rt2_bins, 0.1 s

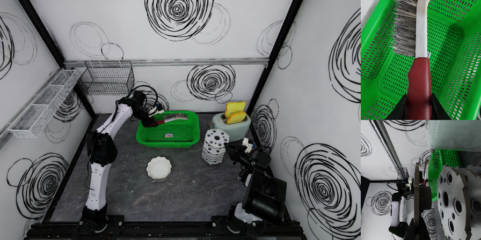R 313 -292 186, 74 68 0, -1 1 -100, 6. L 492 94 151, 20 -49 -85, -91 -41 2, 31. Camera -148 -69 882, 67 1 -74, 0 -100 -1

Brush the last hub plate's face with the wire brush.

0 128 128 127 127 126 128 255 128 128 128 128 129 128 255
